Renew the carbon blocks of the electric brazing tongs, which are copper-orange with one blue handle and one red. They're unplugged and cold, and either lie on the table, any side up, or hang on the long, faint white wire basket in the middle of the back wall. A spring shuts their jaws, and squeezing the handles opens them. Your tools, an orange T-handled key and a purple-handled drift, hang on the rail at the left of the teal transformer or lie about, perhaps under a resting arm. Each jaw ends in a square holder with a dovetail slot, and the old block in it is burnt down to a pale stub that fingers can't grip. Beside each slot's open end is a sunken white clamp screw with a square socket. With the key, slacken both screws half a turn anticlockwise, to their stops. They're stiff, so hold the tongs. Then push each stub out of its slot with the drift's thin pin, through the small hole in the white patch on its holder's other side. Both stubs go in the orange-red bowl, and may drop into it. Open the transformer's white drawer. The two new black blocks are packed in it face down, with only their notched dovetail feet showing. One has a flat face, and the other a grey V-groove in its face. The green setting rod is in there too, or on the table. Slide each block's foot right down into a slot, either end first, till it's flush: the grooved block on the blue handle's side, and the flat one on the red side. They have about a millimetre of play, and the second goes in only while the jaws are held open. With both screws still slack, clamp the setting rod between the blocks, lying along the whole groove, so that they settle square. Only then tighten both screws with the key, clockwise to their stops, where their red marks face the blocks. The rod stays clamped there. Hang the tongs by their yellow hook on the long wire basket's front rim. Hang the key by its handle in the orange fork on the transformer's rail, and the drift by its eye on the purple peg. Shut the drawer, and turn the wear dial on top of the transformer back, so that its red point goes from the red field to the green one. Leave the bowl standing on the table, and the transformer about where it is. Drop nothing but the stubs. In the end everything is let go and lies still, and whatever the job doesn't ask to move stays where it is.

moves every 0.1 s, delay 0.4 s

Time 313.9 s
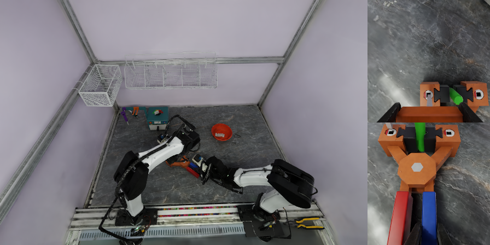C551 R517711334439563548561499579016 L479689343457586529561504579066

L499507499497500502490
L499507498497500502490
L499508498497500503490
L499507498497500502490
L500504499
L500502499
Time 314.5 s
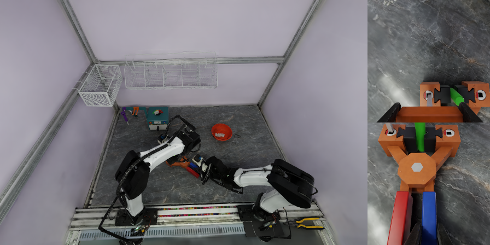C551 R517711334439563548561499579016 L479690343456585528561506579066

hold
L499499498
hold
hold
hold
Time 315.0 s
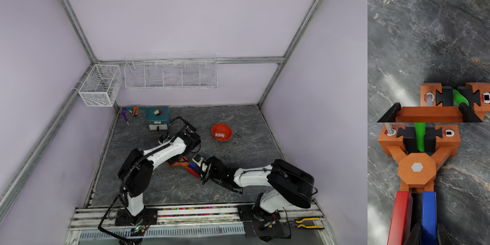C551 R517711334439563548561499579016 L479693343454585526561509579066

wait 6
R501500501500499500490 L500500500499506500490
R501500503500497500490 L501500501499512500490
R501501504500496500490 L502500501499520500490
R500500504500495501490 L502500501500525499490
R500501505499494500490 L502499501500529500490
R500501506499494500490 L502499501500531501490
R500501506500494500490 L502499502500532502490
R499501506500494500490 L502499502500533502490
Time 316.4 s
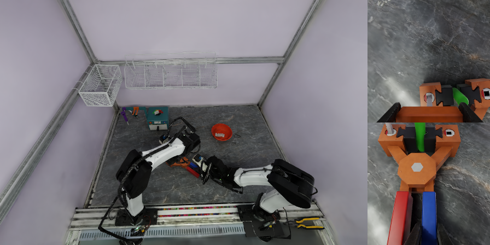C551 R517711334439563547560499580016 L479693343458586529568509573066

R498501506500494501490 L501499502500533502490
R497501507500494501490 L502499502500533502490
R497501507500494501490 L501499502499533502490
R497501508500494501490 L502499502500533503490
R497501508500494500490 L502500502500534502490
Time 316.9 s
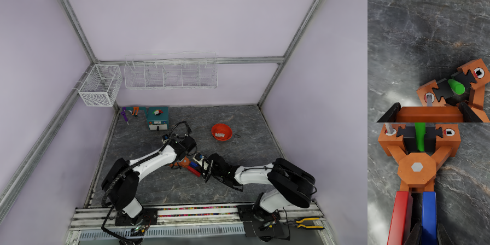C551 R518711335437563544557499583016 L480693343472586542588506546066

R497501508501494500490 L502500502501534502490
R498501508501494500490 L502500502501534502490
R498501508501494501490 L503500502501534502490
R498501509500494501490 L503500501501534502490
R498501509500494501490 L502500501502533502490
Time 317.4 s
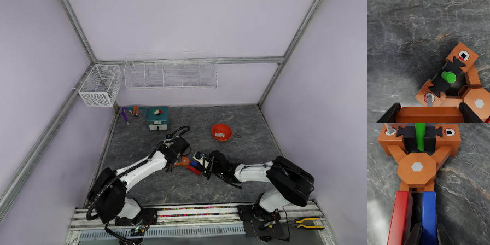C551 R518711337434564540552500585016 L480693343489587548599506513066

R498501509501494501490 L502501500502533502490
R498501508501494501490 L502501500502534502490
R498501509501495501490 L502501500502534502490
R498501509501494501490 L502501500503534501490
R498501509501494501490 L502501499503533501490
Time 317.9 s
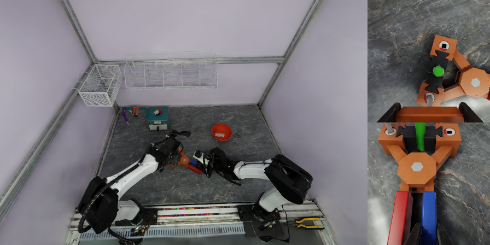C551 R518711339432564536547500588016 L480693343507588547597504477066

R498501509501494500490 L502501498504533501490
R498501509501494500490 L501501499504533500490
R498501508501495501490 L501501499504533500490
R498501508501495501490 L502501499503534500490
R498501509501495501490 L502501499503534500490
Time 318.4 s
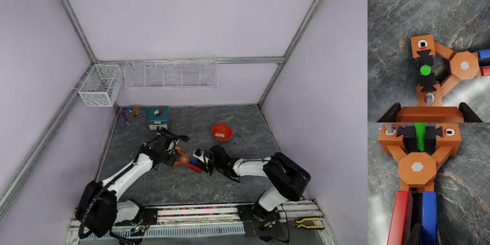C551 R518711341430564533543500590016 L480693343523588541585503447066

R498501510501495501490 L502500500503533500490
R498501510500494501490 L502500499504533500490
R498501509500494501490 L502500499504533500490
R498501509500495501490 L501500499504533500490
R498501509500495501490 L500500499503533499490
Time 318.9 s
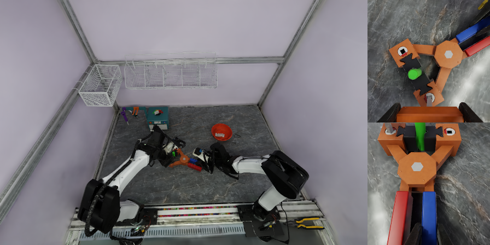C551 R518711343429564530538500592016 L480693342539587529558501419066

R498502508500495502490 L500500499503532499490
R497501509500495502490 L499500498503532499490
R497501508500495502490 L499500498504532498490
R497501507500496502490 L499500498504532498490
R497501505500497502490 L499500499504532498490
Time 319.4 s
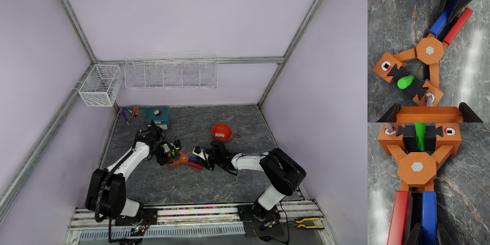C551 R518711345428564526533500594016 L481693342548587512525500403066

R498501504500498502490 L499500499504532498490
R498502504 L499500499503532497490
R497501504 L498500499503531497490
R497502503 L498500500503531496490
R498501503 L498500499503531496490
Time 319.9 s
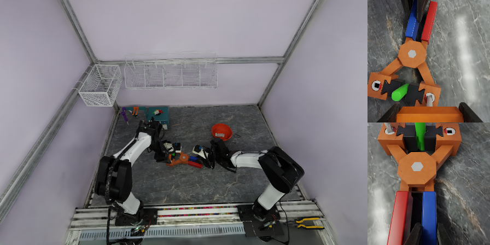C551 R518711346427564523530500595016 L481693342550587494489500401066

R498501502 L498500499503531496490
R498502502 L499501499503523497490
R498502502 L499501500503516497490
R498502501 L499501499504511497490
R498502501 L499501500504509497490
